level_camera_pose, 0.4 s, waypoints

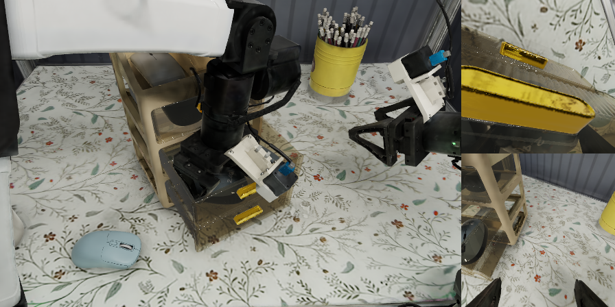R 226 328 400, -62 42 66, 74 3 67, 72. L -20 386 329, -12 99 -5, -58 -11 -81, 73. Camera 497, 1 70 71, 100 -1 0
R557582350438542566574503567072 L495596332488599495442489419073

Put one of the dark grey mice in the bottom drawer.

R557582350438541566574503567072 L496598334489599501431494428060
